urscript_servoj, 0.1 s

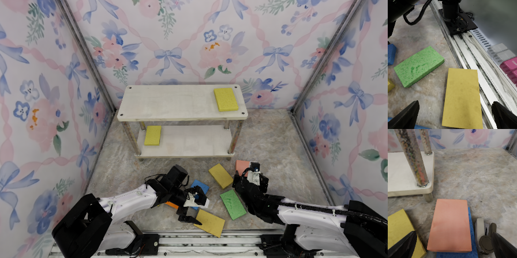R joints 54 69 20 5 52 36, 259 -175 94, 90 -11 -43, -12 -99 2, 91. L joints -42 73 30 -14 51 52, 104 33 91, -27 -80 -53, -94 33 -1, 91. Camera -113 69 872, 63 0 -78, 0 -100 0
servoj([0.9444, 1.1976, 0.3455, 0.0786, 0.9143, 0.6321]) # right
rq_move(1) # right
servoj([-0.7298, 1.2799, 0.5182, -0.2397, 0.8826, 0.9057]) # left
rq_move(3) # left

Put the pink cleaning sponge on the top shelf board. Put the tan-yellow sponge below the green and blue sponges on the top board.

servoj([0.9437, 1.1976, 0.3496, 0.0822, 0.9153, 0.6291]) # right
rq_move(0) # right
servoj([-0.7443, 1.3283, 0.5210, -0.3173, 0.8622, 1.0047]) # left
rq_move(0) # left
